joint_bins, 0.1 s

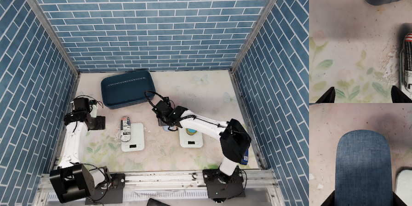R joints 50 102 76 -43 18 41, 304 -32 104, 45 5 -89, 8 -100 -1, 59. L joints 11 72 58 -56 4 10, 270 348 143, 33 0 -94, 0 -100 0, 69. Camera -112 43 980, 51 -1 -86, -4 -100 -1

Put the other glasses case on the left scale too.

134 136 137 125 130 134 152 128 128 128 128 128 128 189
